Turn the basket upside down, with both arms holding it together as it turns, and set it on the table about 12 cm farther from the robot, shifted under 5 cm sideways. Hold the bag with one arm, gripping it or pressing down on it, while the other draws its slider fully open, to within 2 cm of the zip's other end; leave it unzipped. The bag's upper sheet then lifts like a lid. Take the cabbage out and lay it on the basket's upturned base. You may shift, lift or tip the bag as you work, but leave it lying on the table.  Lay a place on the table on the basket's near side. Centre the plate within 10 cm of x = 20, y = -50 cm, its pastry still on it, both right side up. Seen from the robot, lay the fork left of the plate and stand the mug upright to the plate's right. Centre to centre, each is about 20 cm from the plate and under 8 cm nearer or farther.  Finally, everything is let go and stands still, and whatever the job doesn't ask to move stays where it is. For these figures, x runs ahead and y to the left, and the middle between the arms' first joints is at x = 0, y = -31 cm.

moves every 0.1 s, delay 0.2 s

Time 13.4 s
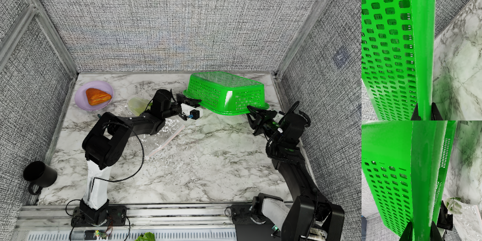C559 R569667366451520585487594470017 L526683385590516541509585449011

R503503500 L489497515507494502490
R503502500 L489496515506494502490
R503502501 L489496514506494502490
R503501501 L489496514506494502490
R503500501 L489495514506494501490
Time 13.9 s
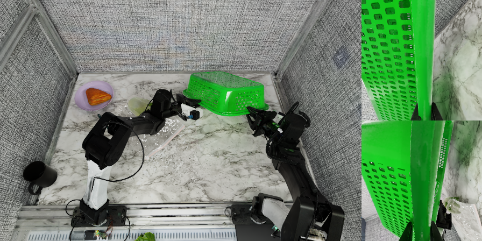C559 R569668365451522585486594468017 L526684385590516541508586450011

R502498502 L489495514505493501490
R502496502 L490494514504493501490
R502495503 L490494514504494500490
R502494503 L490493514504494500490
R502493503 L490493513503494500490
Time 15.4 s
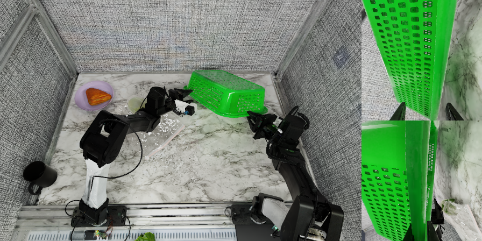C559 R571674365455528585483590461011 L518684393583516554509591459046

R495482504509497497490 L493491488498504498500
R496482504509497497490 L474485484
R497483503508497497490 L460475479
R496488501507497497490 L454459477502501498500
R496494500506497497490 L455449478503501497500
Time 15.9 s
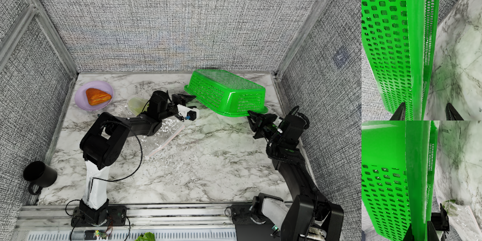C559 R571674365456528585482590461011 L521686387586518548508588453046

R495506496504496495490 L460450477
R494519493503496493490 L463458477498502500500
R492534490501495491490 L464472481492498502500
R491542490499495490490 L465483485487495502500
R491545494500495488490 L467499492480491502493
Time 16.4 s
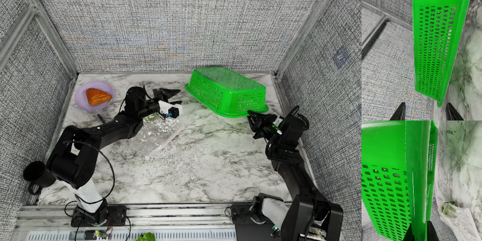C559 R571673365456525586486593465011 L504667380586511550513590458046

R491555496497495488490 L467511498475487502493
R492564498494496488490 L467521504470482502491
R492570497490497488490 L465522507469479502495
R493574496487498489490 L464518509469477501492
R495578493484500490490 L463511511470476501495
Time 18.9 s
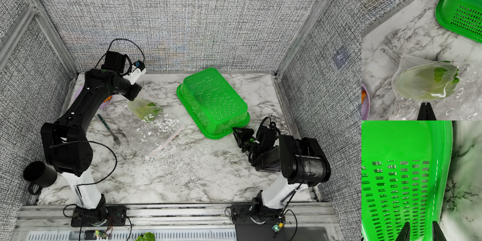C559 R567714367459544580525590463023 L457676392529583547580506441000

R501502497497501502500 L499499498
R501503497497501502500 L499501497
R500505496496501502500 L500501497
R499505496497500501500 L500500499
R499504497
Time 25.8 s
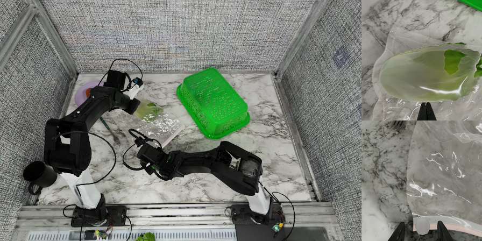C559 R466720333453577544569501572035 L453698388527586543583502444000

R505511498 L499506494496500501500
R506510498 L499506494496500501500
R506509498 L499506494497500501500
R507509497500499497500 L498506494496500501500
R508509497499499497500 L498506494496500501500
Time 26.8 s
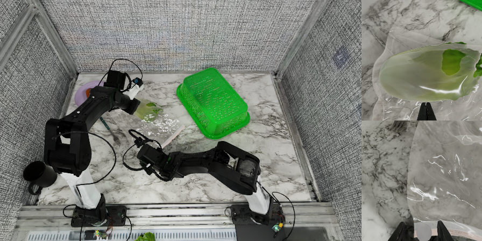C559 R465722334452575545569501572035 L453698388527586543583501444000

R507507497498500496500 L498506495497500501500
R507507497498500496500 L498505495497500501500
R500500500500500500500 L499506495497500501500
L499505495497500501500
L499505495497500501500
L498505495497500501500
R500500500500500500465 L498505495497500501500
R500500500500500500465 L498505495497500501500
R498500498499499501484 L499505495
R498500498499499501484 L499505495
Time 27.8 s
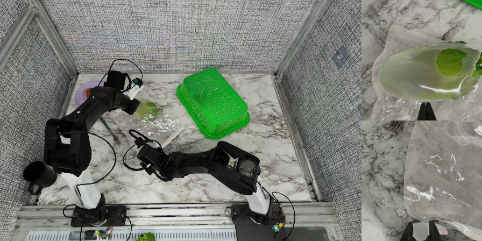C559 R466722334453575547569499572016 L453698387527587542583501444000

R498500498499499501484 L499505496
R501499501 L499505496
R504499504 L499505496
R512498512 L499505496
R519497518 L499504496
R527496527 L499504497
R533495535499501499490 L500503498
R537495540499503499490 L500503498
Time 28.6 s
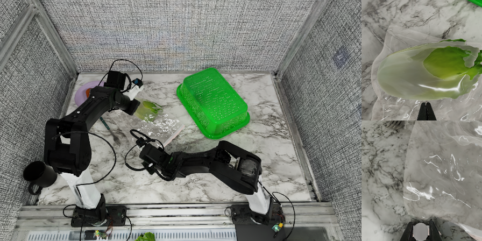C559 R468722335451575545567500574016 L452699387527587541583501444000

R537495540499503499490 L500503498
R538494541500504500490 L500503498
R539493541500504500490 L500503498
R539493541501505500490 L500503498
R540492541501505500490 L500503498
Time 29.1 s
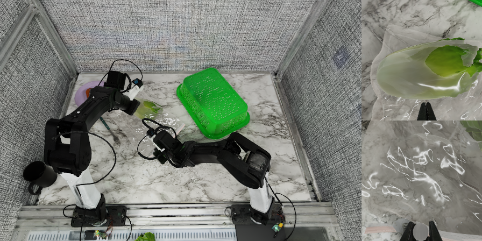C559 R479722346451576542565501576016 L452699387526587541583501444000

R540491541501506500490 L500503498
R540491541501506500490 L500503498
R540490541501506499490 L500503498
R541490540500506499490 L500503498
R541489540500506499490 L500503498
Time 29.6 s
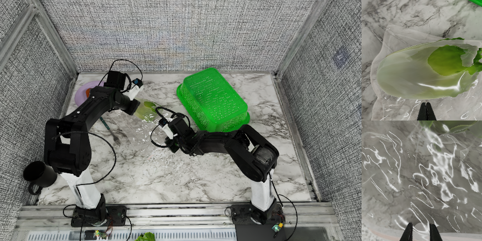C559 R490722358451576542565501576016 L452699387526587541583501444000

R540488540500506499490 L500504498
R537489537500506499490 L500504498
R535491534500506499490 L500504498
R529493528500506499490 L500504499
R523495523500506499490 L499504499
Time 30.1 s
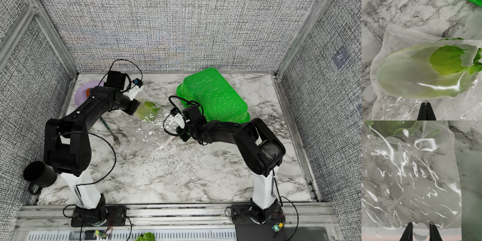C559 R502720370451576542565501576016 L452699387527587541583501444000

R517496517500506499490 L499504499
R513496513500506499490 L499504499
R511496511500506499507 L499504499
R510496511500506499500 L499504499
R510496511500506499500 L499504499
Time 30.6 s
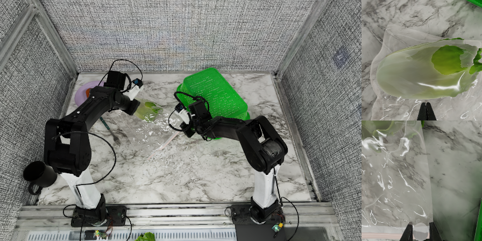C559 R506719374451576542566501575016 L453699387527587541583501444000

R510496511500506499500 L499504499
R510496510500505499500 L499504499
R508489506500505499514 L499504499
R507483503501504499513 L499504499
R503472493508496497508 L500497500
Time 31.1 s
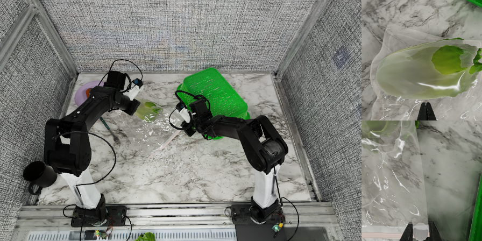C559 R507719375452577542567501574018 L453699387527587541583501444000

R491455485517486497500 L501491502
R482450473531471493500 L503474505499501501500
R473452465541459489500 L504460509
R469464471549451483516 L502449507505503498500
R472471485555449480516 L500440506513504494500
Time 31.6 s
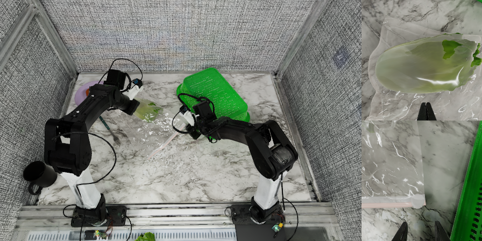C559 R514716368459580544563490577029 L452698384525590535583499444000

R477471501559449479523 L493443491518506491500
R478466506562449479514 L487441481523508487500
R475461509563449480521 L483442473527509485500
R473461506562450481514 L484442477531510484500
R472472507550460486509 L487443480533512484500
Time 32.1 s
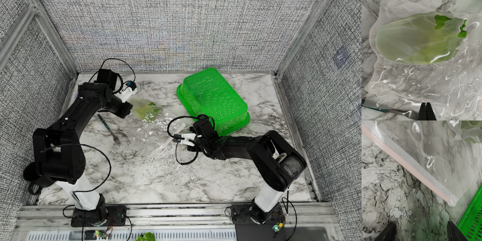C559 R512718360453570554504440580061 L446691372527591530583494444000

R470484508538469491500 L488444482534513484500
R470491509527479497500 L488444481534514485500
R474497505518485500500 L487445478534514486500
R480500499511489500500 L489447478533514488500
R484503495506491500500 L491451478530515489500
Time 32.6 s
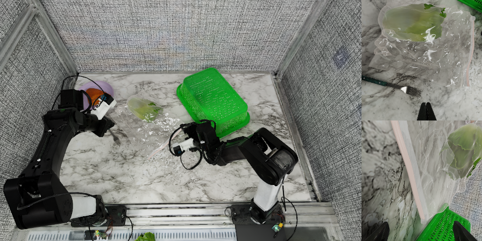C559 R508715364443552564469415542072 L434683353542579544581490442000

R487503492504492500500 L498457486527514492500
R487503491502492499500 L502462493524513494500
R488503490501492499500 L507467500522512497500
R489503489501492499500 L507468506521509499500
R489503489501492499500 L505470510520507501500
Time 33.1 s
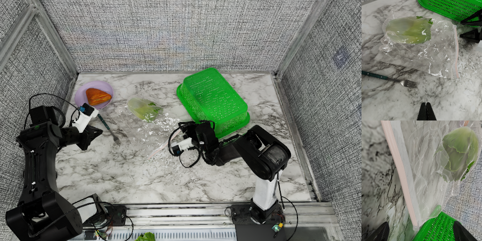C559 R506715366441547566470412536072 L429676342554567552576489436000

R489503489501492499500 L503471512519506501500
R490503490500493499500 L502471513518505502500
R490503490500494500500 L501472514518504502500
R491503490500494500500 L500474514517503502500
R492503491499495500500 L499477513514502502500
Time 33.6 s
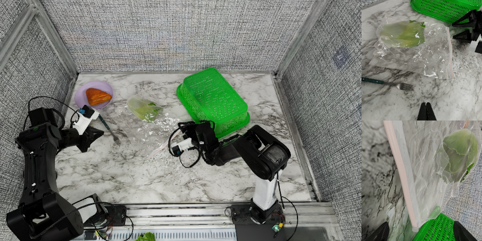C559 R506715366440547565468412534072 L430675341557564551573489432000

R494503492499496500500 L498483511510502502500
R496503493499497500500 L497490509506501501500
R498503495 L498496505
R500503497 L499502502
R501503498 L499503500
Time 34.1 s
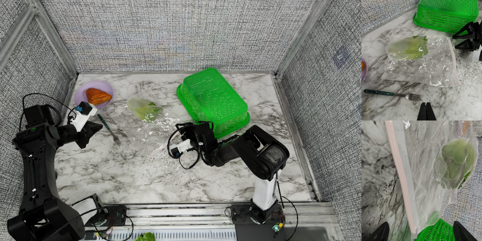C559 R503715365437546563467411532072 L431668344558557558571501429000

R501503498 L499504500
R501503498 L500503499
R501503498 L500503499
R502503499 L500502499
R502503499 L500502499
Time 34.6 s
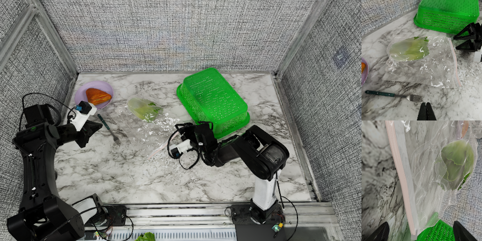C559 R503715364437546562467411532072 L430668345558556559571501429000

R502503499 L500502499
R502503499
R502503499 L500502499
R502503499
R502503499 L500502499
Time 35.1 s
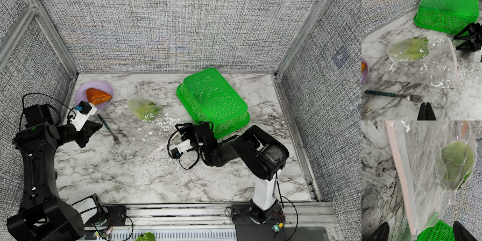C559 R503715364436545562467411531072 L430668345558556559571501429000

R502503499
R502503499
R503501505499497499500
R505499511499494499500
R499498515499494499500
R492498518500496499500
R489497520
R489496521
R491494521
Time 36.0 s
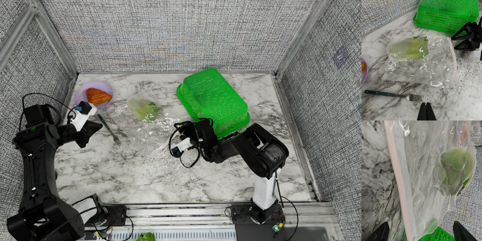C559 R501715365432546557465411531072 L430668345558557558571500429000

R491493522501503499500
R490492521501503499500
R489490522502503500500
R487488522503503500500
R486486523504503501500
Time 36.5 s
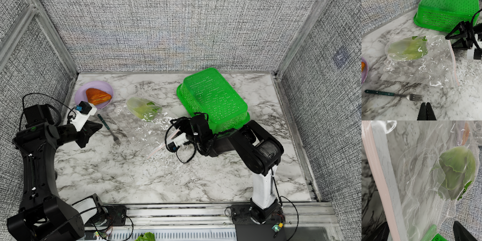C559 R497715371432549555463413532072 L430668345558557558571501429000

R486483523504503501500
R486480523504504501500
R488469523505504501500
R489457522506504502500
R487437524507504503500
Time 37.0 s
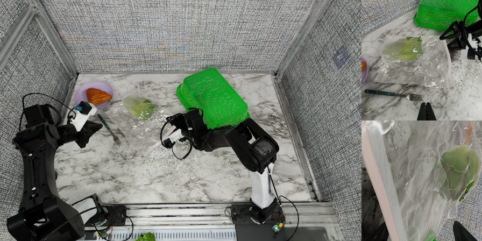C559 R492715374433552553461415534072 L430668345558557558571501429000

R485417527509504505500
R479397532511503507500
R477382536513504509500
R474380539514504509500
R475386537512504508500
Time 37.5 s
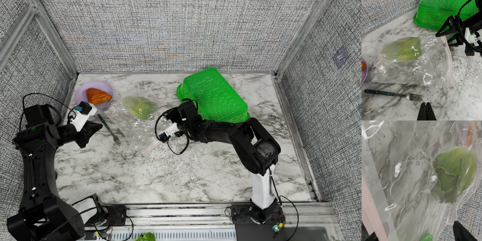C559 R488707377436559550457419539072 L430669345558557558571500429000

R475397535511504507500
R475407535510504506500
R482433530508504504500
R489454524506504502500
R497467516505505502500
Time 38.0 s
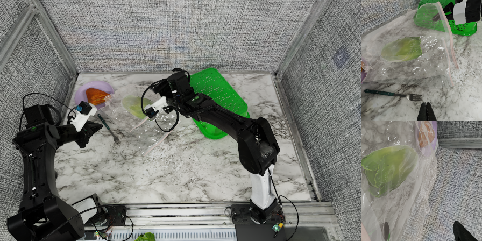C559 R476675388433551553461414534072 L430669345558557558571500429000

R500466514507505504500
R500461514510504506500
R499456516512504508500
R498453517513504509500
R497453517513504509500
